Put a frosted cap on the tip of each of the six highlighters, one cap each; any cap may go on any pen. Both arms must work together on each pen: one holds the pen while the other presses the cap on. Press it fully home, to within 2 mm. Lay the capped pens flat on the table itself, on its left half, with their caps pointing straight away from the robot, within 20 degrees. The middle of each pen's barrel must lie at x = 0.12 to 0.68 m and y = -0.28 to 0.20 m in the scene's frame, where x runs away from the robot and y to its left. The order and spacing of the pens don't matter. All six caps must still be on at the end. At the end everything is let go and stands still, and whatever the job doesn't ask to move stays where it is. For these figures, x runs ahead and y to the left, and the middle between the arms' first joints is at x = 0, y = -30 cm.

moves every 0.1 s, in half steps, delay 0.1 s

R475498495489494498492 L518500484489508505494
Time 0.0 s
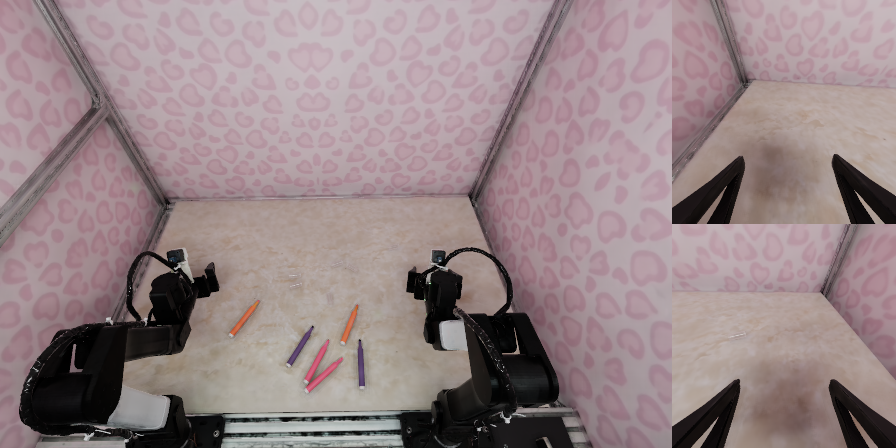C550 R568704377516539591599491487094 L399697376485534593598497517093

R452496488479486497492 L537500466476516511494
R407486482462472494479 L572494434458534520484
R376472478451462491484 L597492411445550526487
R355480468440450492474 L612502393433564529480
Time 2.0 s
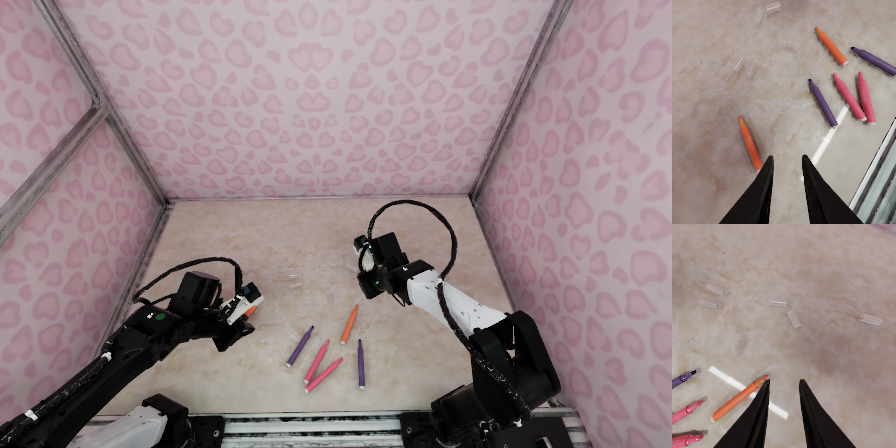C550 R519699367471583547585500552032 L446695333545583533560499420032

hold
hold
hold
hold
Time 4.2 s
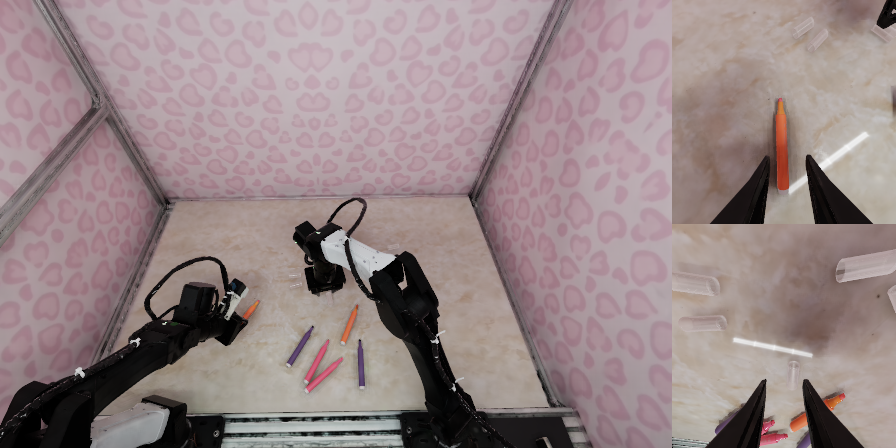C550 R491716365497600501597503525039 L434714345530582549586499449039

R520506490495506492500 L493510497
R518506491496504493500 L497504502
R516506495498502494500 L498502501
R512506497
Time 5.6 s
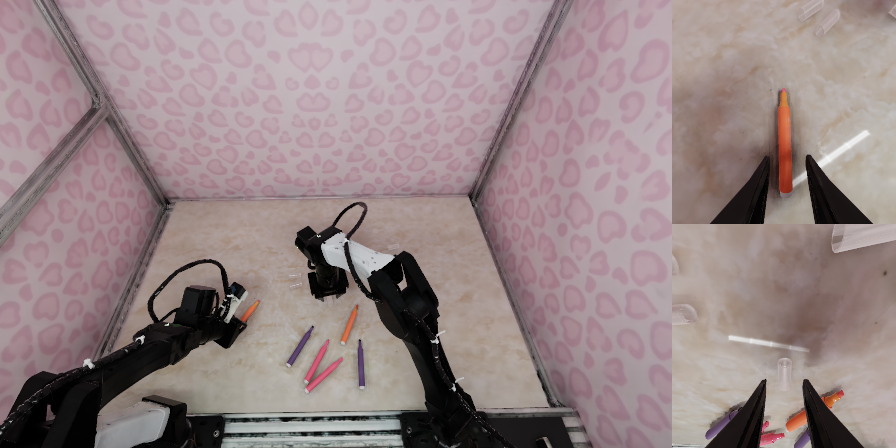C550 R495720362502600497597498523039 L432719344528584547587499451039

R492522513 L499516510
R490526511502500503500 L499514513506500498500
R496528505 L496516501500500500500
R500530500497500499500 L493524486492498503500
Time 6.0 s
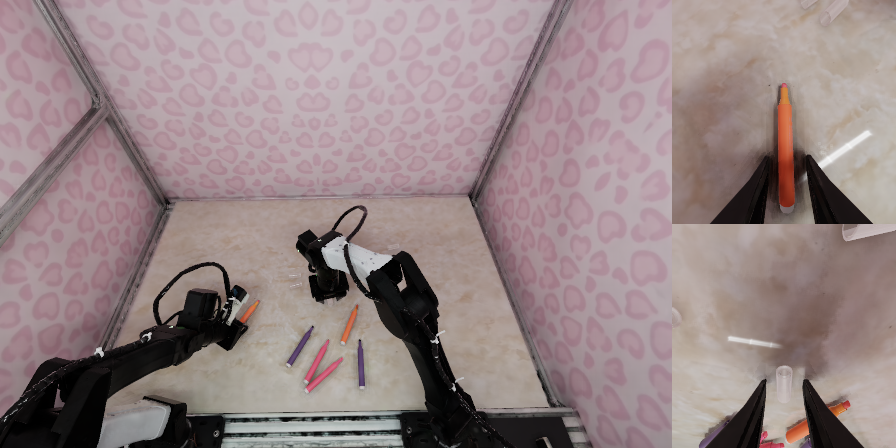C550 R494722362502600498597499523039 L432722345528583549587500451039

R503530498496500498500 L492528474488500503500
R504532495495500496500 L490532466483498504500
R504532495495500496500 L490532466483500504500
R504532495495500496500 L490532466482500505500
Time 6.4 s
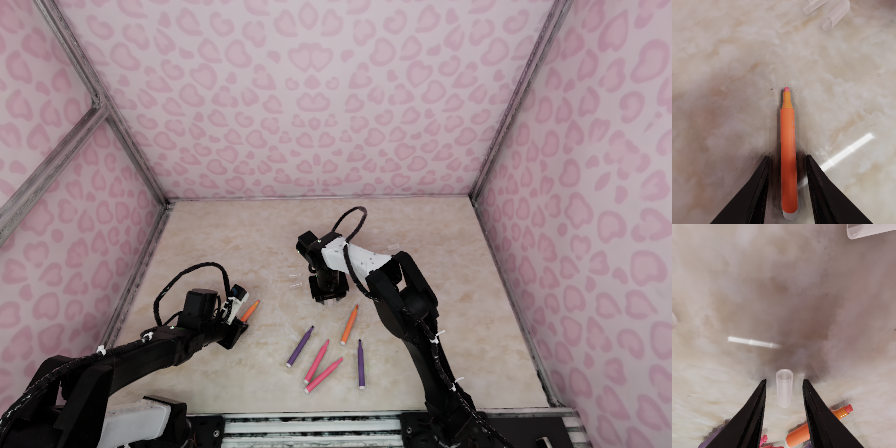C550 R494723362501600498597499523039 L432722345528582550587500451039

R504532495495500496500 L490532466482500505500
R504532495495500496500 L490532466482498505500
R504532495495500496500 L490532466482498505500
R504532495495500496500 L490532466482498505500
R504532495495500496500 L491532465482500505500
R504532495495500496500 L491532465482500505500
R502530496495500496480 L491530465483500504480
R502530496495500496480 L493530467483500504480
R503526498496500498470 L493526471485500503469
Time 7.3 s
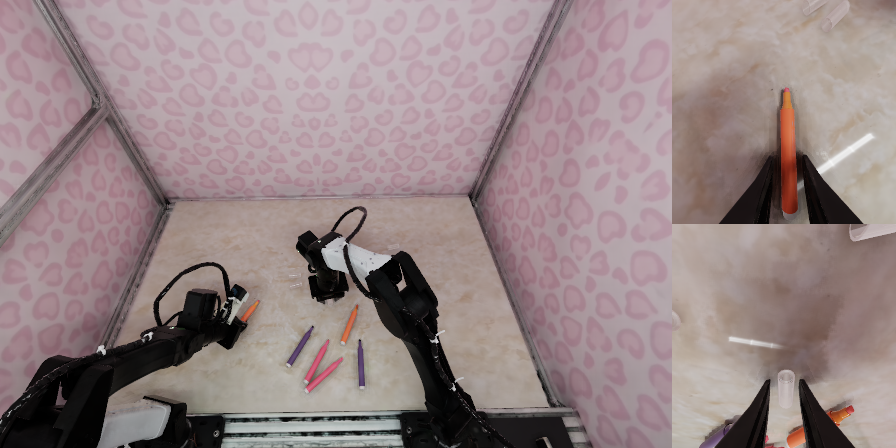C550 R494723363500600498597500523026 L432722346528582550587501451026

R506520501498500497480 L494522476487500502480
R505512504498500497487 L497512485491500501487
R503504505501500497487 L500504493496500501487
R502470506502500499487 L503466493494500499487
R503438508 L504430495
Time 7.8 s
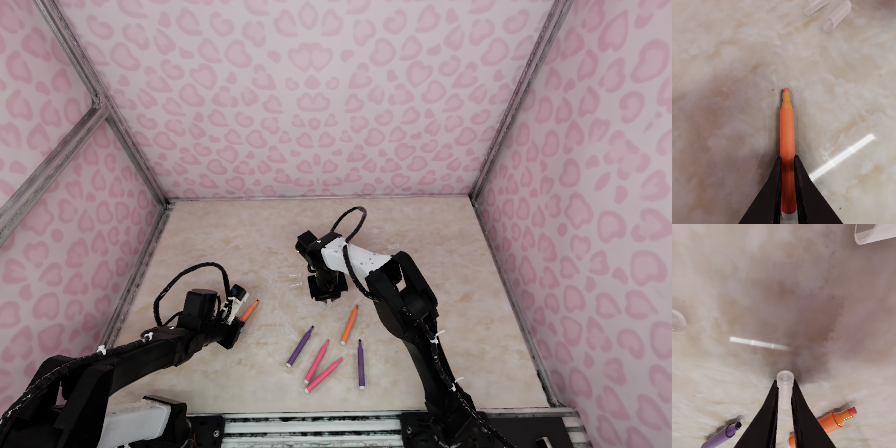C550 R493723363500600499597500523014 L432722346528582551587501451014

R506408520515522509490 L544400512490512495490
R507386533529542519490 L583382536488522489490
R515396545542564535490 L627408548481534482490
R514408558551578545490 L648444544473540477490
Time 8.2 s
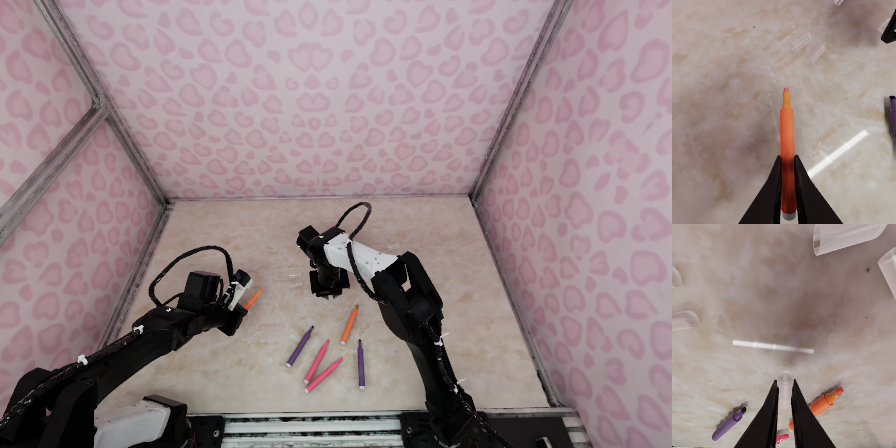C550 R496716363499600502599501513014 L439708350532583547584499445014

R508430571554584558490 L654466538471542474490
R499442582554588565490 L658462540474542471490
R491440589554586575490 L630454535483534470490
R487428594556584583490 L606454527490528473490
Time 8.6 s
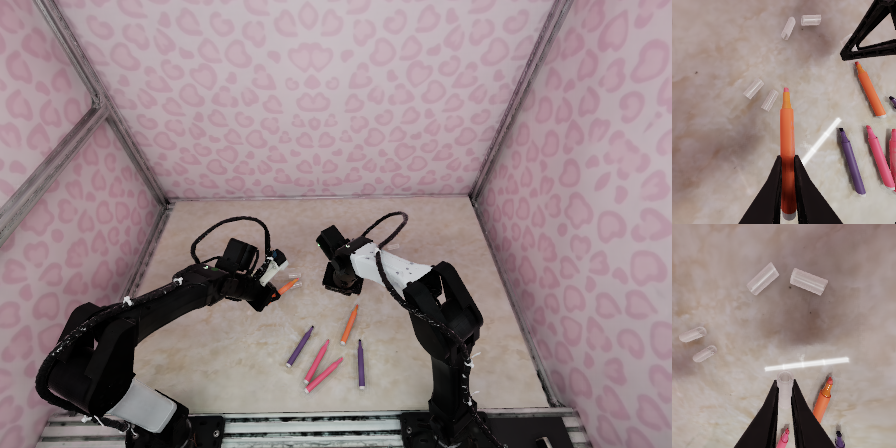C550 R502712366487596524595520475014 L461705359546585527570483431014

R485416598556580590490 L562464507494518480490
R485408601555576595490 L538472499496512486490
R462404585549560597490 L524474496498508489490
R439402564545544595490 L522474500499506491490
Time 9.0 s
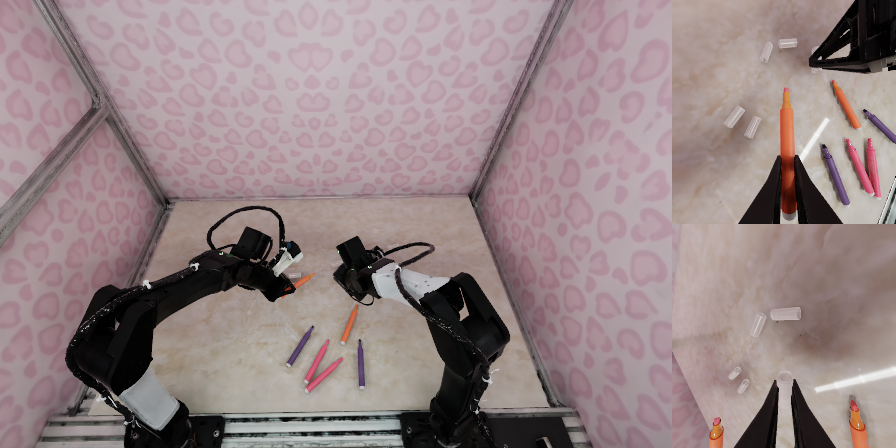C550 R505713374474583549566553447014 L469703361553582520564476427014

R420402538536520574490 L521474503501506490490
R415404520532504553490 L522474505503506491490
R427408516527496537490 L518480502502506492490
R452422515522496526490 L512488500501504494490
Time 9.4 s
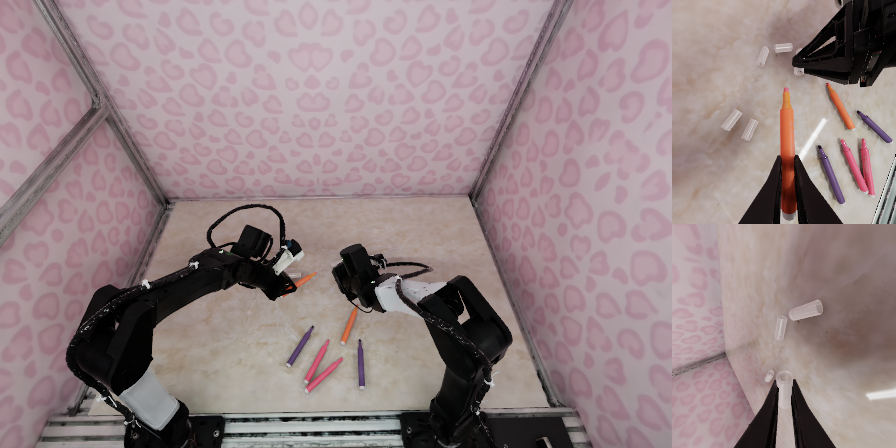C550 R498710377462569561541572445014 L470701361555581519563474426014

R475434516518498520490 L506494501
R479438516517498515490
R481440515517496515490
R481442515516496513490
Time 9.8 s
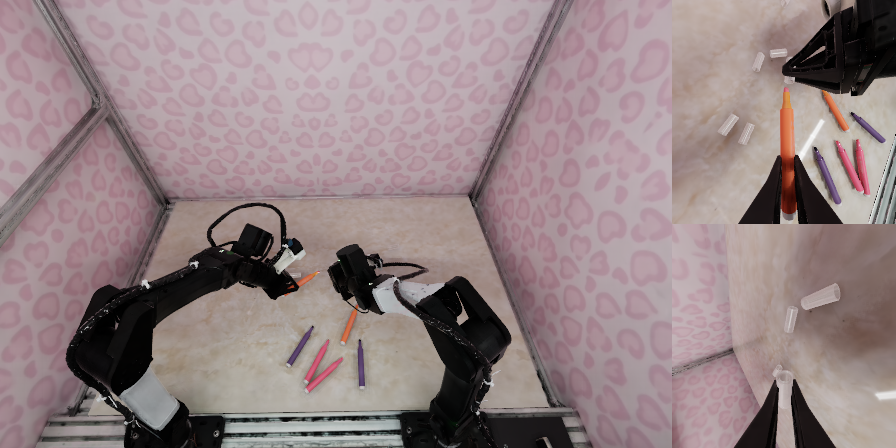C550 R496708377459566563538575446014 L472700361557580518561473426014

R484446513515496512490
R489462509510498508490
R493480507508498505490
R496494505
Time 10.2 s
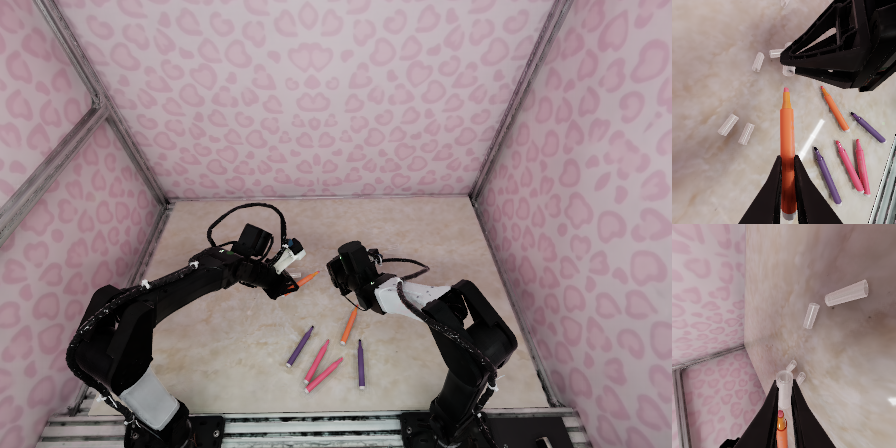C550 R494701379455560566535580451014 L472700361557580518561473425014

hold
hold
R500504500
R500504500
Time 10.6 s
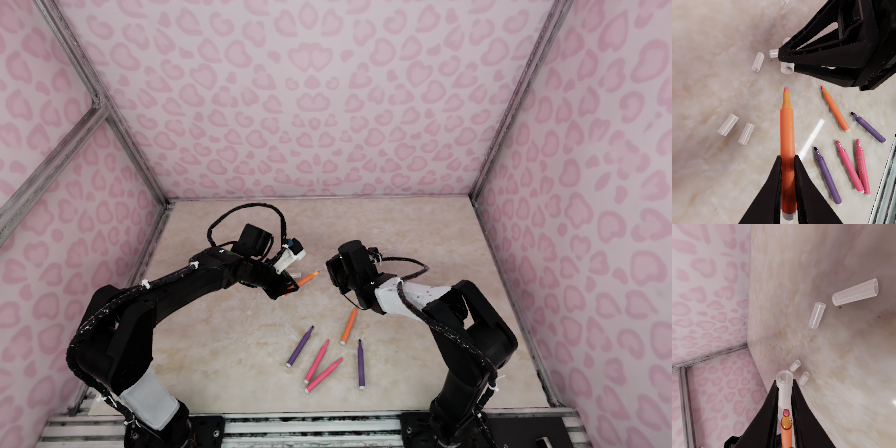C550 R493700379454558567534581453014 L472700361557580518561473425014

R502504499
R500504500
R500504500
R500504500
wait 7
R497504499497500499506 L500500500500500500506
R493506500
R488506496497498499500
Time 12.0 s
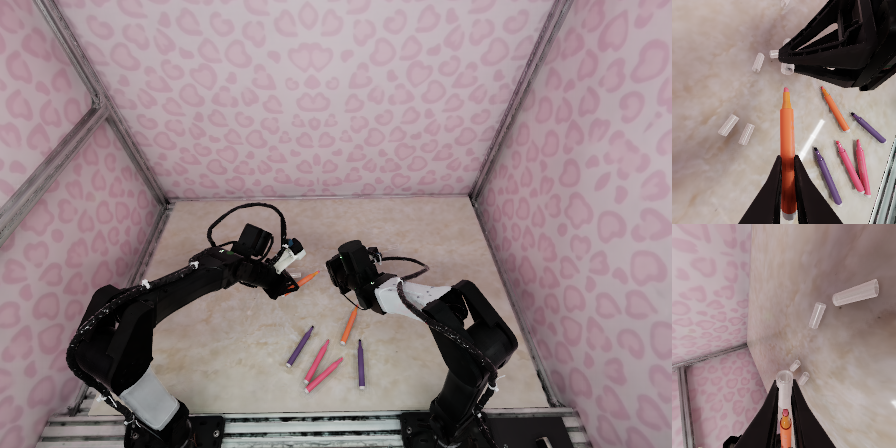C550 R493700379454558567535581453014 L472700361557580518561473425014

R485504491
R482502488499496498500
R481502486500496500500
R480502484500496500500
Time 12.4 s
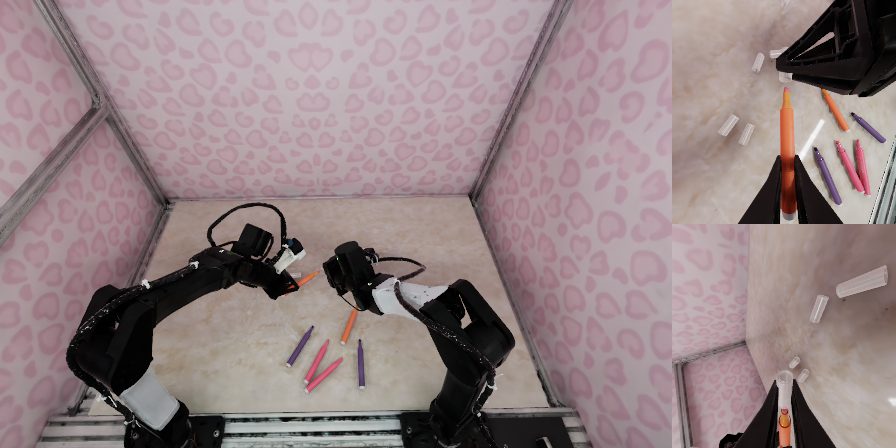C550 R491701378452559565536581453014 L472700361557580518561473425014

R480500484500494500500
R478500481
R476500482
R471500478
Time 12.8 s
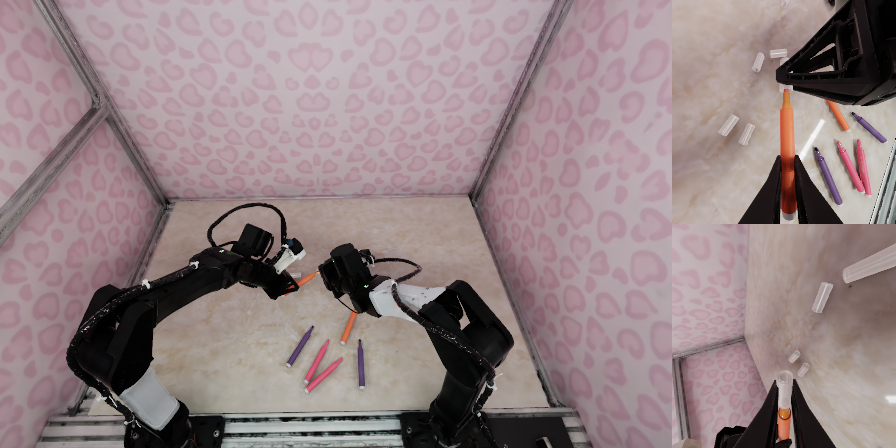C550 R487701375450559564537581455014 L472700361557580518561473425014

R474500479
R465500472497496502500 L510490512505500497500
R450498461494488506500 L523482524510500493500
R439496451492480510500 L537472538517502489500
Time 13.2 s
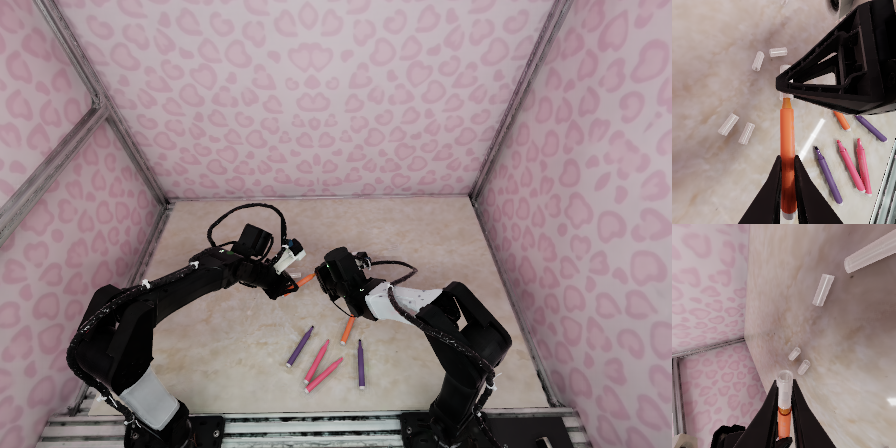C550 R485701374452559565538581455014 L472700361557580518561474425014

R433496446490476511500 L546464549522502486500
R423494438490472514500 L552454554525502484500
R415490432489468517500 L555444559527502480500
R412486431490466518500 L553442559529502479500
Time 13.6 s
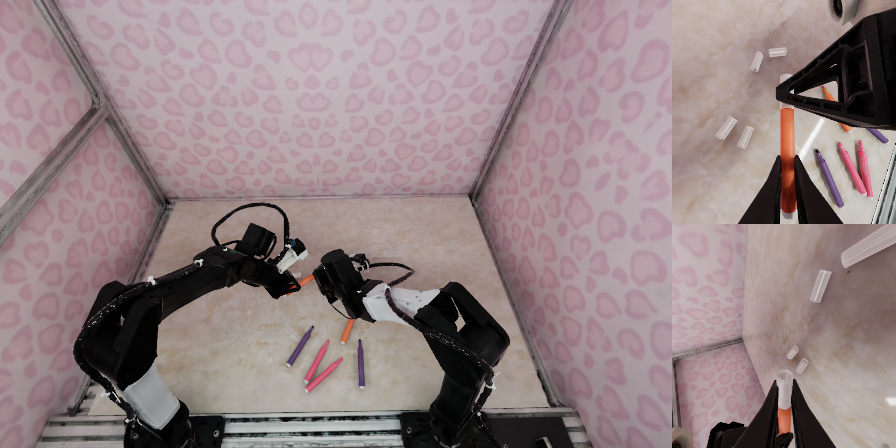C550 R485702373454560566538580454014 L473701362557581517560473425014

R412484431490464518500 L550440558530502480500
R411482429490462521500 L549440556532500479500
R411482429490462521500 L549440556532500479500
R411482429490462521500 L549440556532500479500
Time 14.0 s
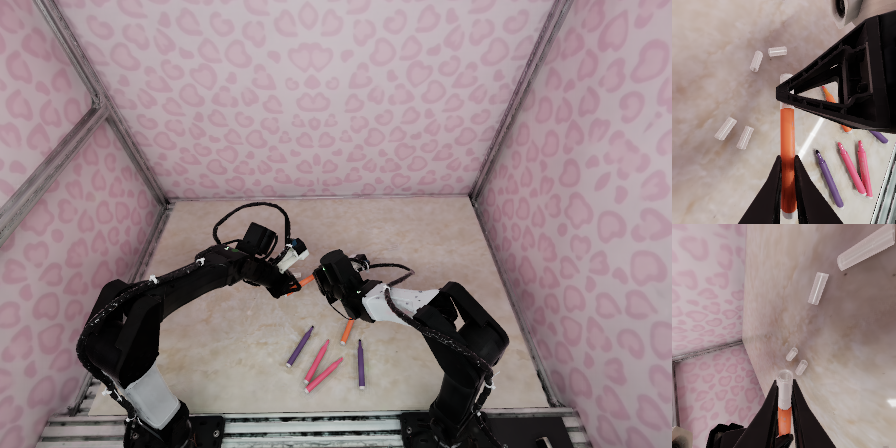C550 R485702373456560567538580453014 L473701362557581516560473425014

R411482429490462521500 L549440556532500479500
R411482429490462521500 L549440556532500479500
R411482429490462521500 L549440556532500479500
R411482429490462521500 L549440556532500479500
R411482429490462521500 L549440556532502479500
R432486447492470517500 L533452540525500484500
R451488465494478513500 L516466525517498489500
R466488477497484509500 L506474513512498492500
R482490490497488507500 L493484500507498496500
R485490491499490506514 L491486497505498497500
R488490493499492506510 L490488492503498498500
R499486496501494504513 L490488492
R511482498501496504506 L488488489
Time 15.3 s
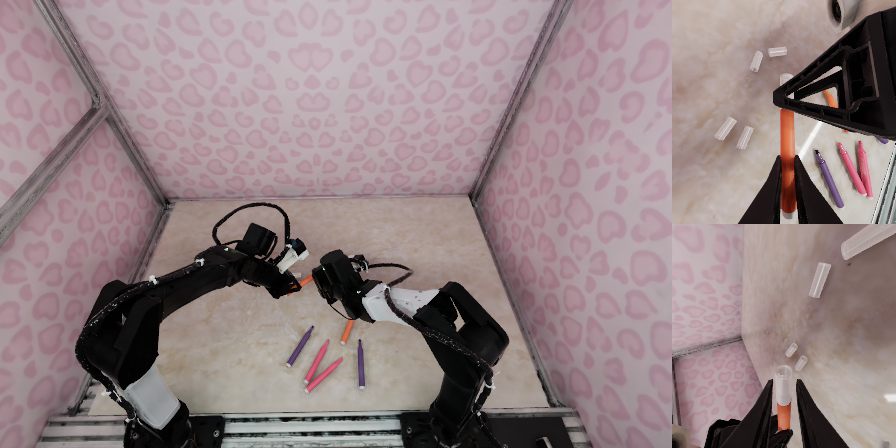C550 R484702372453560564538580453026 L473701362557581516560473425014

R531474496 L479486483
R547464491 L470486476
R565466493505490490500 L444488470504490502500
R571476492505480475500 L425492465502484506500
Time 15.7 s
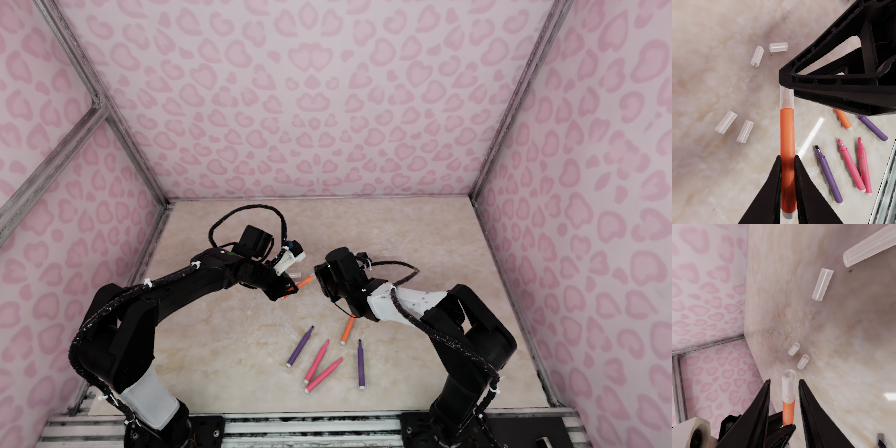C550 R487699373451559564538581455031 L470701360556581517561473426014

R555506497508456447500 L383506474503456519500
R542528502511436426500 L346518488502432532500
R528532506514418415500 L320532495504410536500
R524542508513408410500 L309534503510398537500
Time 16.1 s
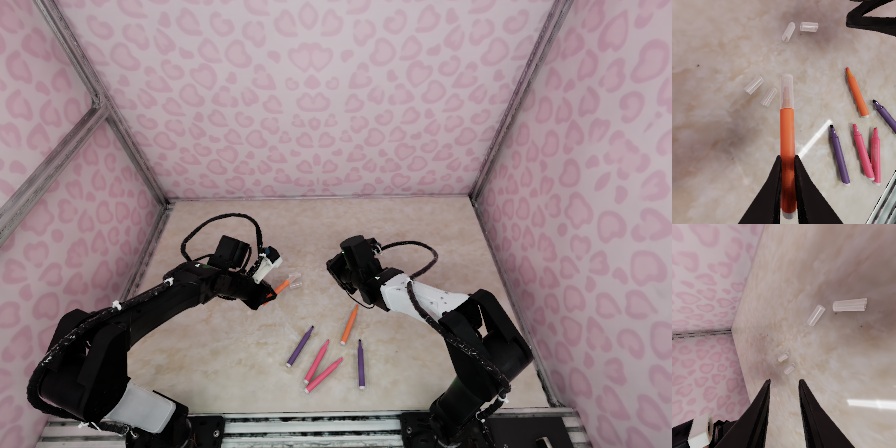C550 R495696376454566560562572469031 L453703356545585528577479440014

R530554502508400409505 L304538504520394530500
R535558499506396410505 L306536510529392526500
R536556496503390417500 L337552513529418519500
R536554493499386422500 L369566519526444514500
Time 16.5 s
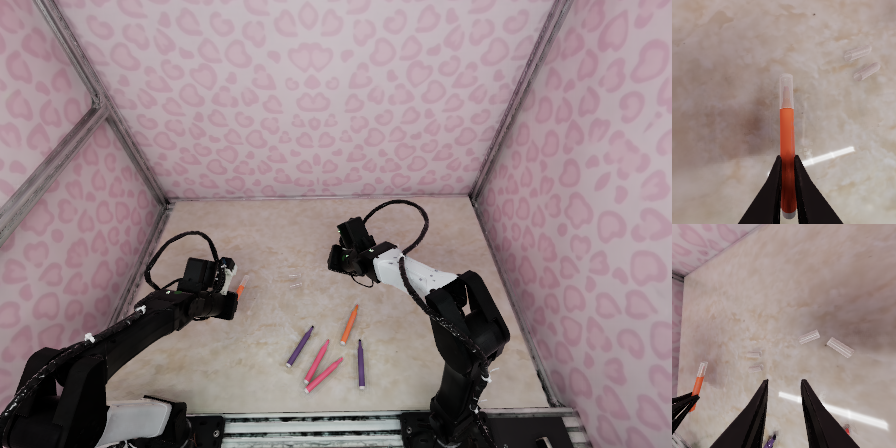C550 R498700381461580546592539510035 L425711354512588547599495484014

R536552493496380428500 L416556521522470507500
R535550491492378433500 L452542522518486505500
R546560501488390446500 L479520523517496503500
R555572512485402455500 L489512519514500503500
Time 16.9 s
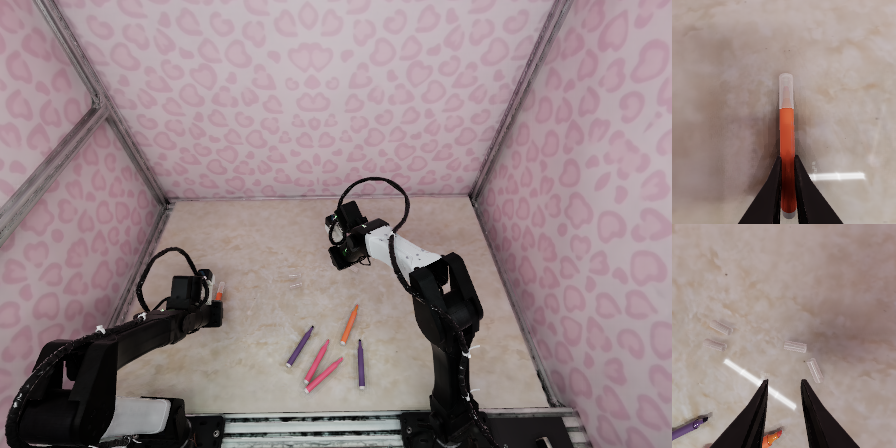C550 R501706387471591529580507560035 L412721355500585553600498502014

R558572512483432470500 L491510508508500505500
R550564508485458484500 L493508500
R529538490488476493500 L493506493501498504514
R510514486490486499500 L493506490499498503505
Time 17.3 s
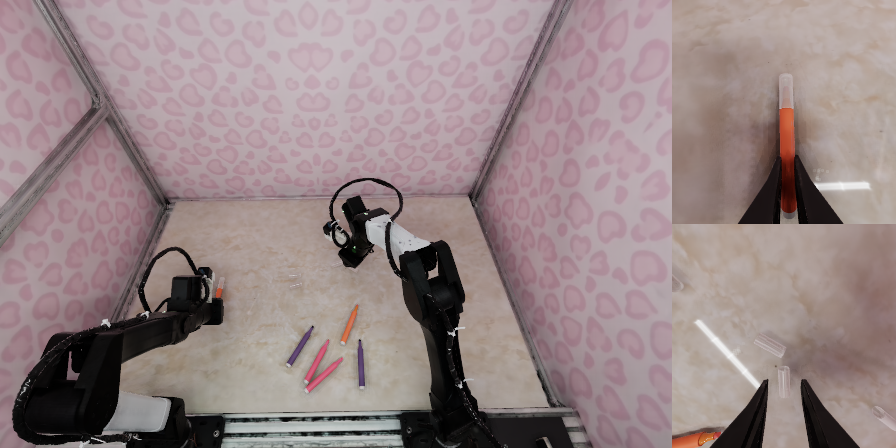C550 R509716393479596517558498581035 L411722358500582557600499502016

R500502486492492503500 L493504490499498503507
R499502484491496504500 L493502490
R500506481489500502500 L498466489
R500506481489500502500 L500432488499500503500
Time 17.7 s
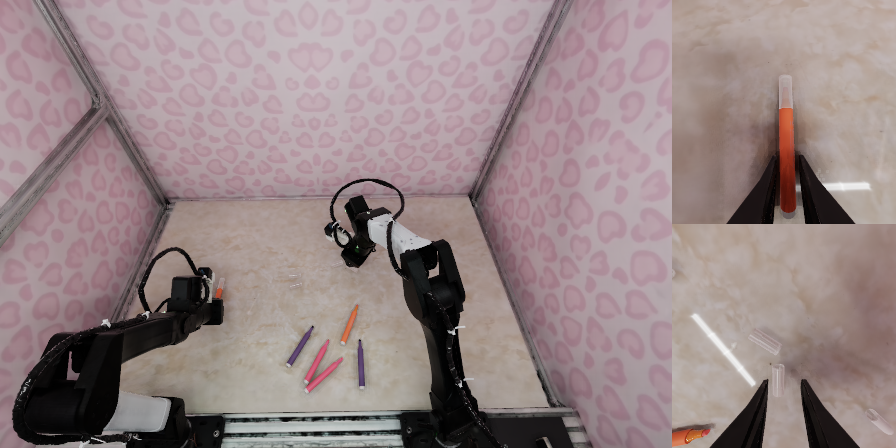C550 R510716393478596517554497584035 L411722358500582557600499502025

R499506484491500501500 L543418467498512504500
R501506490494502502500 L583420451495522503500
R501504494 L622464420488534503507
R501504497 L627496402483532504507
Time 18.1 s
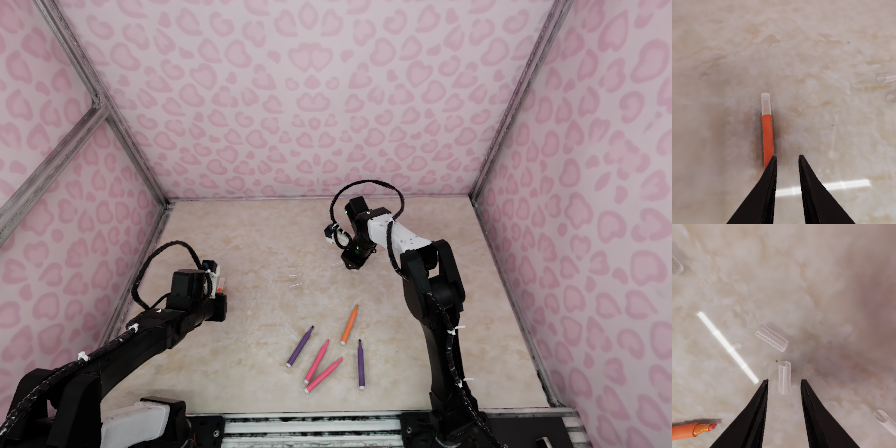C550 R510716391478597514554501584035 L421709355506580560600499490026

L625510402484530505507
L621510407490528507500
L616506415496526505505
L616502422499524503500
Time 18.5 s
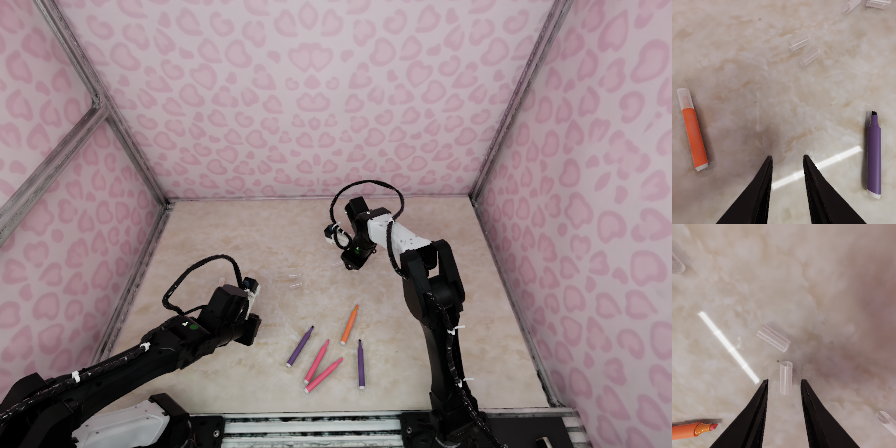C550 R510717391477597513554501584035 L447709340521583552593499464035

L612514434502516503500
L611524444504510502500
L585526466506498498500
L563522487508490495500
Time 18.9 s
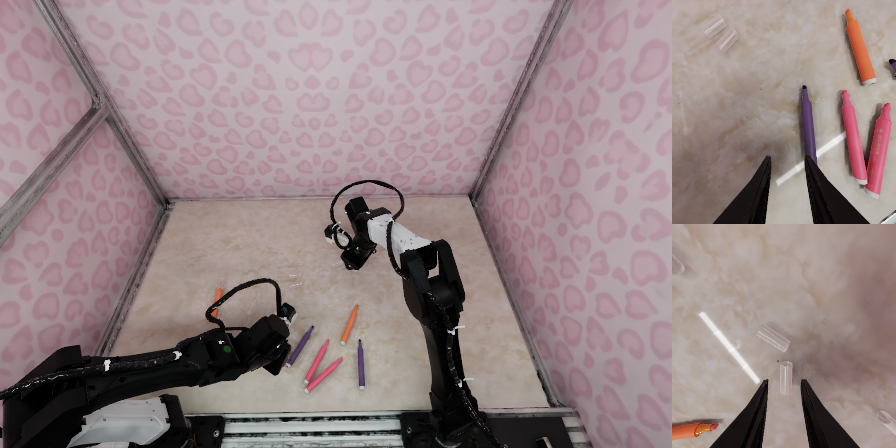C550 R510717391477597513554501584035 L467714325527586544585501447037

L536502508511484491500
L520488516511486491500
L511482517509488492500
L505482516507492496500
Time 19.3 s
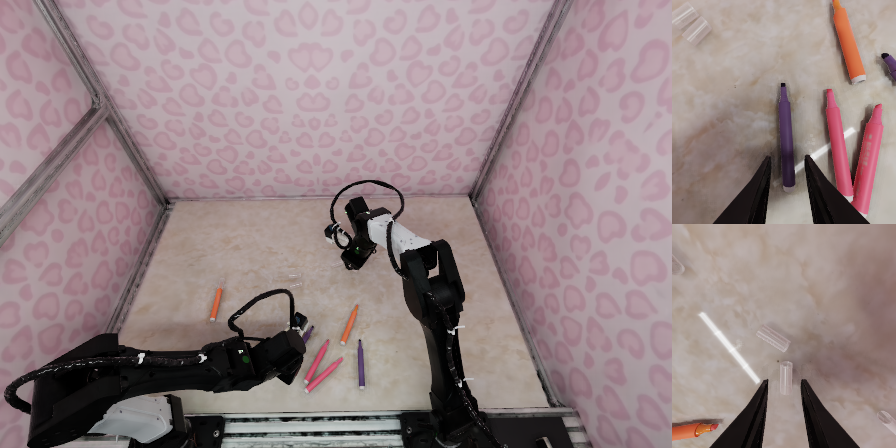C550 R510717391477597513554501584035 L472718324527585546586501449037

L503486512506494498500
L502486511506494498500
L501490509504494499500
L498494504
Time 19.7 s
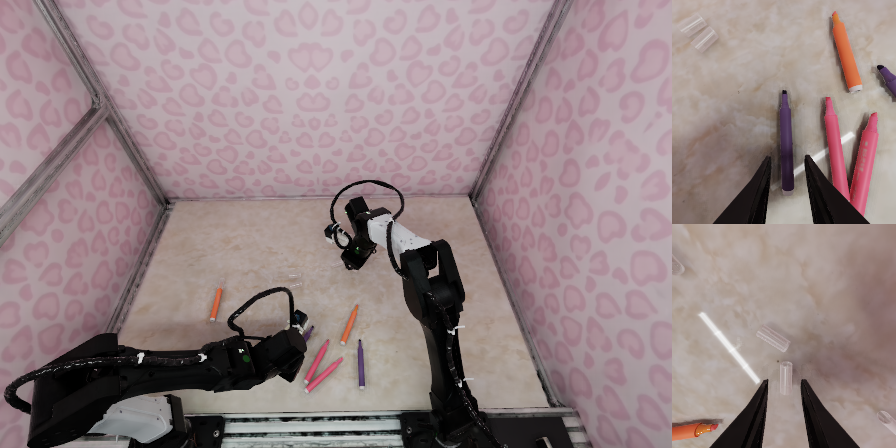C550 R510717391477597513554501584035 L473717325527583548587500451037

L498496501
hold
hold
hold
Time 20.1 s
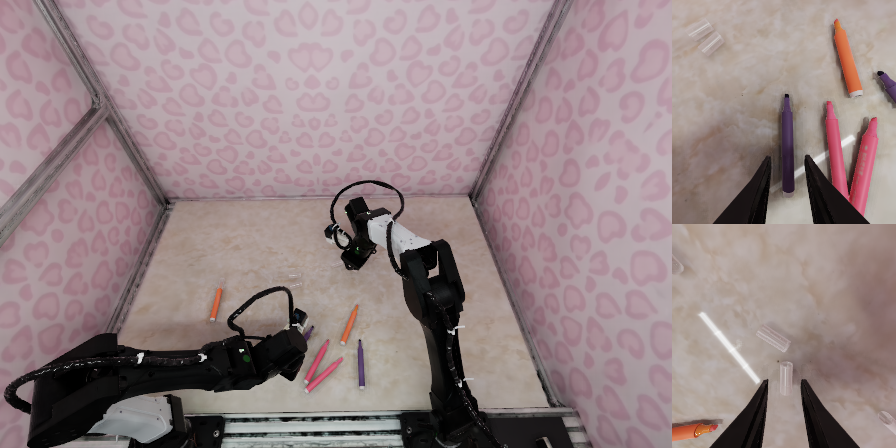C550 R510717391477597513554501584035 L473716326526583550588501452037

R501510502 L498514497
R501522502 L499526496
R501528502 L499534496
R499530503 L498540497
R499528503 L492542495
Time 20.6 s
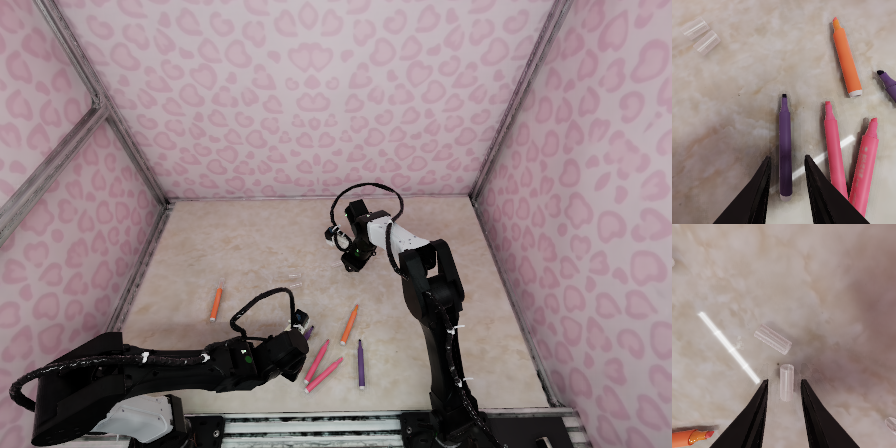C550 R510720390478597512554502584035 L474717325527583550588501452037

R499524503 L492540495
R502524499499502498500 L485538491498502504500
R504524495496502498500 L480538487495502508500
R506526491495502496500 L477534484492502510500
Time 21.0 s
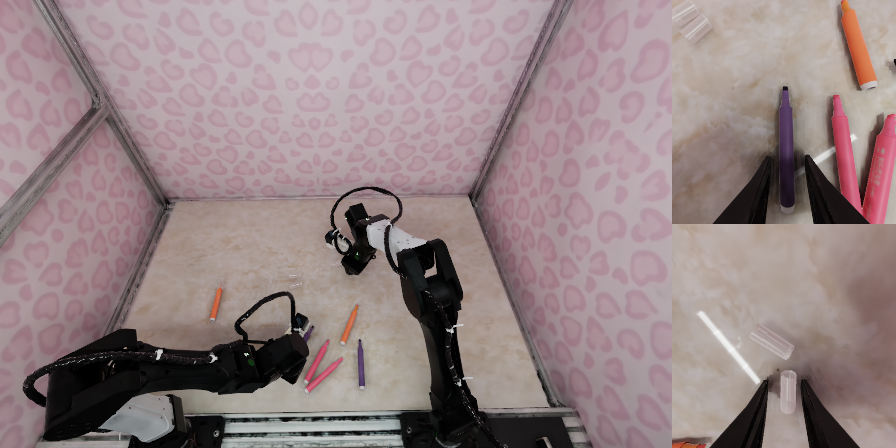C550 R510723390478597512555502584035 L473722325526583549588501452037

R508530487492500495500 L476534482492502510500
R508530487492500495500 L477534484492502510500
R508530487492500495500 L477534484492502510500
R507530488492500495500 L477534484492502510500
R507530488492500495500 L477534484492502510500
R507530488492500495500 L477534484492502510500
R507530488492500495500 L477532484492502510500
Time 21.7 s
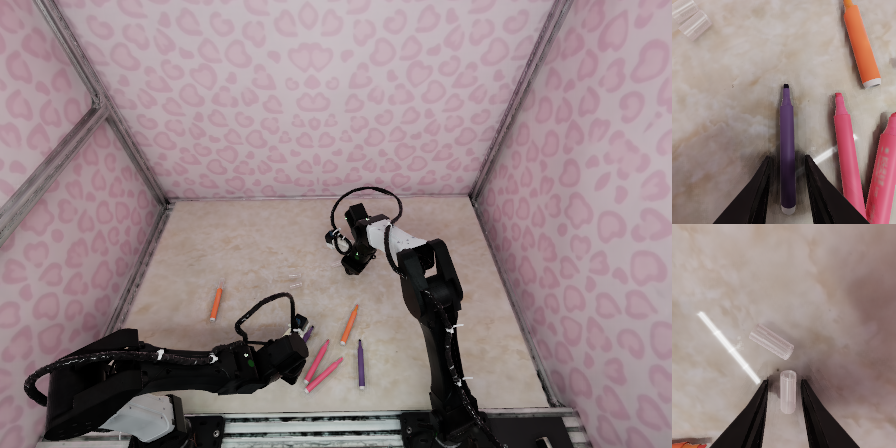C550 R510723390478597512555502584035 L473722325526583550588501452037

R507530488492500495500 L475532483490504511500
R507530488492500495500 L475532483490504511500
R505528490492500495484 L475532483490504511482
R505528490492500495484 L477530484492502510482
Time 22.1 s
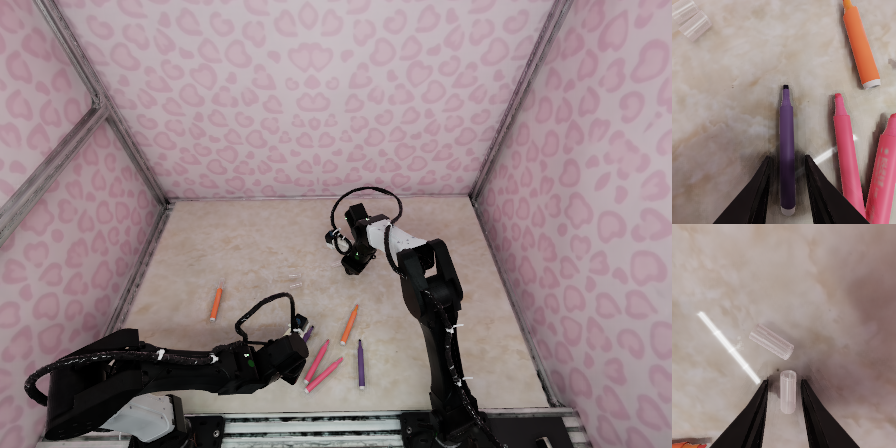C550 R510723390478597513555502584032 L473722325526583550588501452033

R502524489493500497472 L480526487494502509471
R501518487493500497480 L483522489495502508481
R500510493497500499487 L490514495498502504487
R496500498498500501487 L497504499500502500487
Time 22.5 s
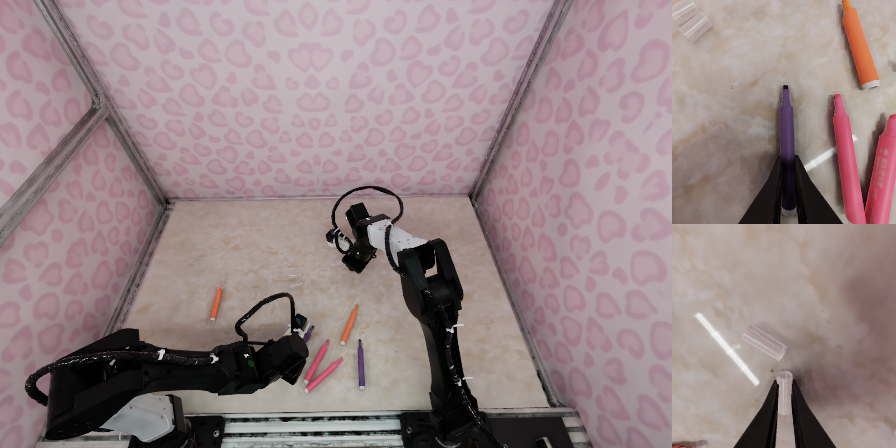C550 R511723391478597514555501583014 L473722325526583550588501452014

R496464498498500501487 L498472501500502500487
R496428498 L497440502
R492402495504532507490 L496406534491512494490
R486380500514562515490 L500384569486522485490
R481390496522594526490 L493408607477538479490
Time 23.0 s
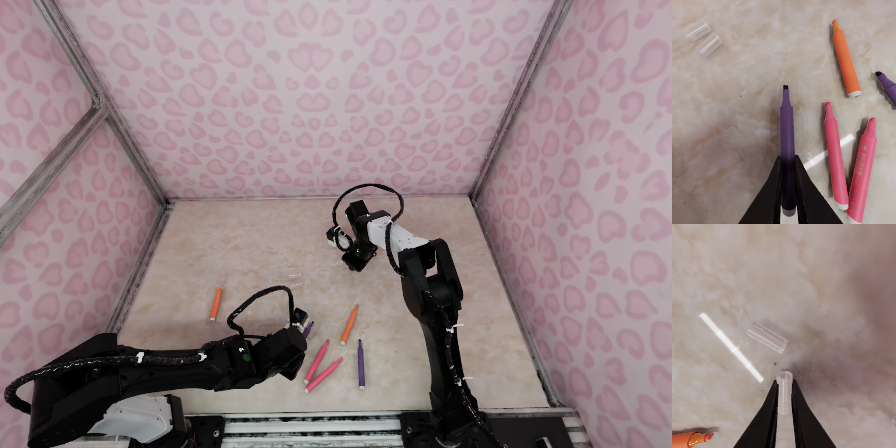C550 R511720390479597512561503579014 L473713329529582549588498452014

R477396501532612534490 L494444611470556479490
R474408515538624547490 L503472603469568475490
R474416529542628554490 L515480593469574468490
R472416537544630564490 L527478559475568466490
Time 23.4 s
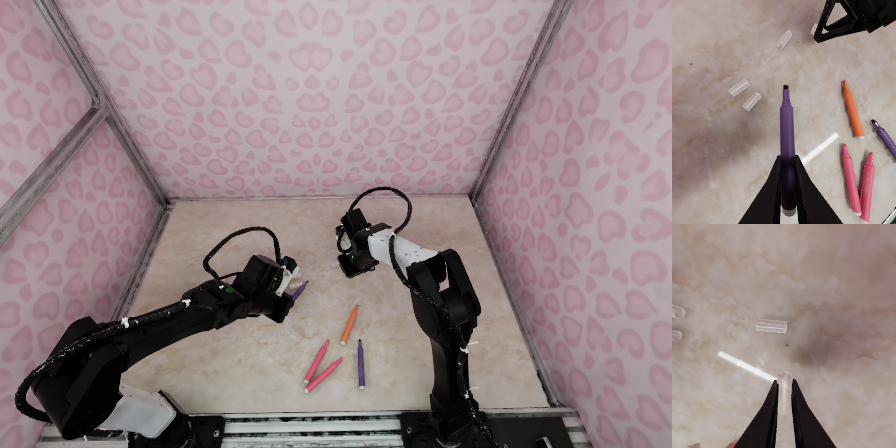C550 R510714383481595524588506547014 L468703351539584539584486447014

R471410543547628572490 L528472536484558468490
R469402544549624583490 L527476501491544475490
R470394546552622590490 L523482485494532480490
R471392543553616599490 L517488479496520486490
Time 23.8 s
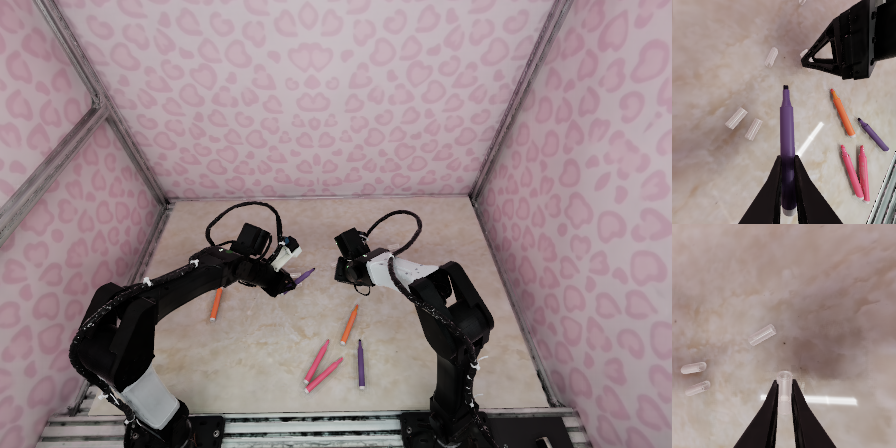C550 R507715380483586548595527485014 L470701363556581519566470431014

R472388542554612605490 L513488487498514489490
R456388528550594606490 L510490493498510489490
R439386516549578604490 L509490496499510491490
R431388507542548580490 L508490497499506491490
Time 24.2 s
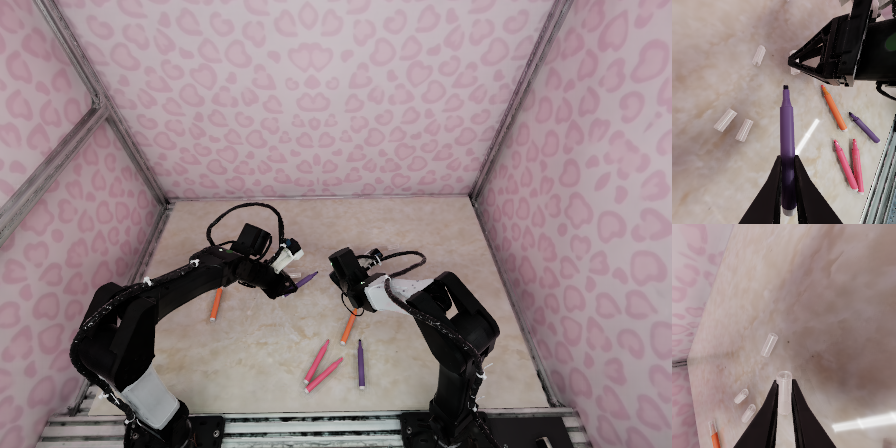C550 R503714379483571568562561451014 L471701361559580514562468428014

R431392504535526558490 L506492501499504496490
R458398516530516538490 L504496502
R480410520525512527490
R494418523522510519490
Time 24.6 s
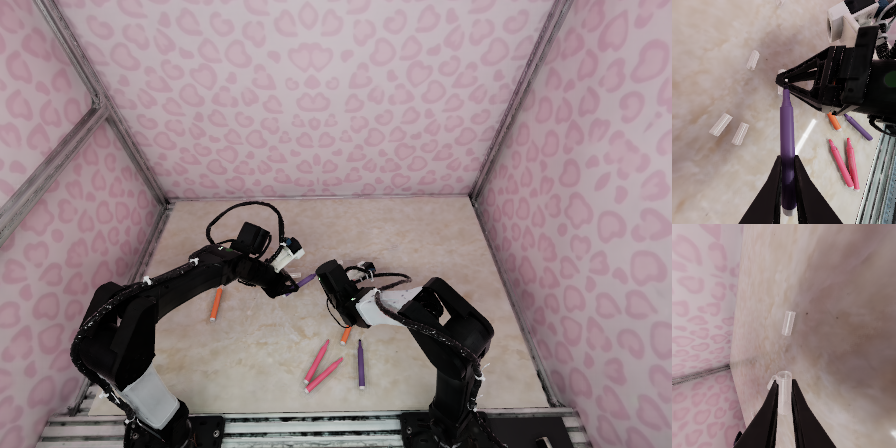C550 R494710376478562576541576450014 L472699361561578513559466427014

R495422522521508515490
R494422520521506515490
R496422519520506513490
R495430518518506512490
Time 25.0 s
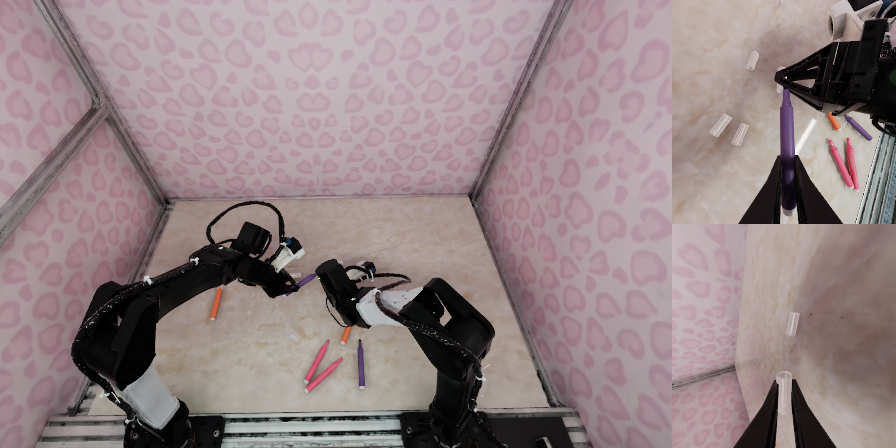C550 R493708377477559578537579451014 L472700361561578512559465427014

R496452512513504508490
R495478508507502503490
R495494503
R494498502
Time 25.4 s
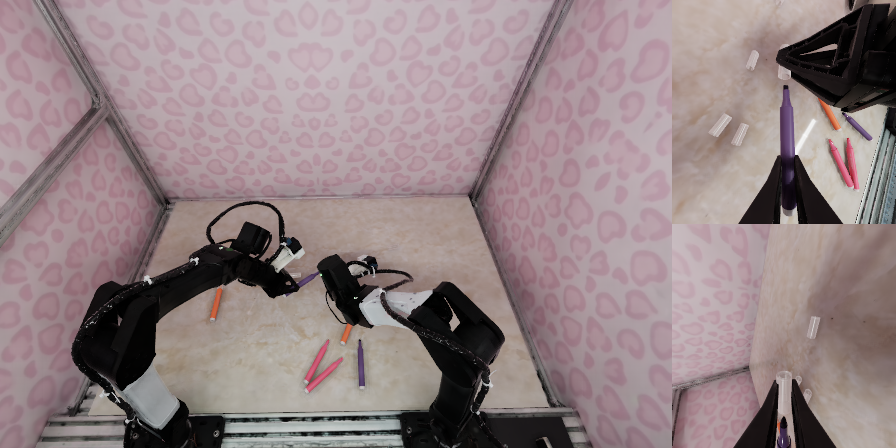C550 R493701379477552582533584456014 L472700361561578512559465427014

R494498502
R496500501
R498504501
R499506498
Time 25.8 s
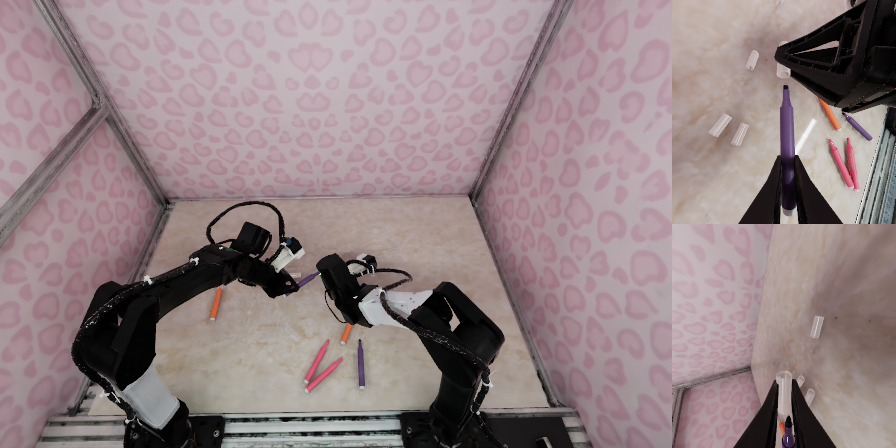C550 R493700379477552583532584456014 L472700361561578512559465427014

R499506498
R499506498
R500506500
R500506500
R500506500
R500506500
R500506500
R500506500
R502508499
R501506497
R501504497
R502504499
